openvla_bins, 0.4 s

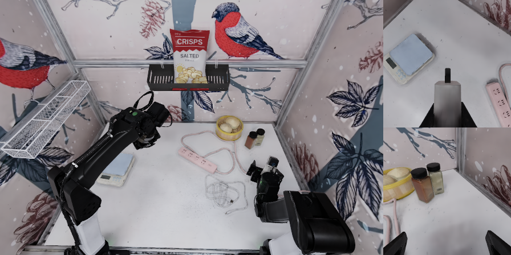R 341 182 806, 35 -48 80, 93 30 -22, 94. L -201 54 728, -31 25 92, 81 -45 39, 26. Camera 802, -1 -70 -71

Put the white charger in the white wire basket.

128 128 128 128 128 128 255 87 111 113 135 120 130 0
